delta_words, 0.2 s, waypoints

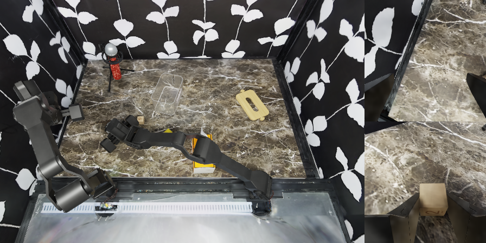R -330 833 420, -66 56 51, 61 0 79, 25. L -475 659 382, -28 87 41, 93 14 34, 86. Camera 859, -1 87 49, 100 1 0

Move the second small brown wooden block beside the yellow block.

R right 1 up 14 tipaway 0 close 25 L right 0 tipaway 0
